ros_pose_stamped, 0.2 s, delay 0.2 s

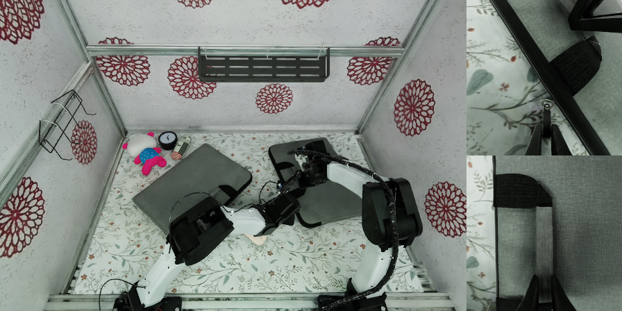R 427 -224 57, 38 9 -92, 24 -97 0, 13. L 326 -150 22, 58 -45 -68, -34 -89 30, 10. Camera -118 56 873, 64 -1 -77, -1 -100 0
right_pose: {position: {x: 0.4267, y: -0.2240, z: 0.0567}, orientation: {x: -0.972, y: -0.118, z: -0.200, w: 0.024}}
right_gripper: {position: 0.0130}
left_pose: {position: {x: 0.3257, y: -0.1501, z: 0.0219}, orientation: {x: 0.909, y: -0.112, z: 0.344, w: 0.205}}
left_gripper: {position: 0.0095}

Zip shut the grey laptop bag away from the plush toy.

right_pose: {position: {x: 0.4266, y: -0.2241, z: 0.0567}, orientation: {x: -0.972, y: -0.118, z: -0.200, w: 0.024}}
right_gripper: {position: 0.0000}
left_pose: {position: {x: 0.2272, y: -0.1758, z: 0.0188}, orientation: {x: 0.936, y: -0.083, z: 0.269, w: 0.211}}
left_gripper: {position: 0.0000}
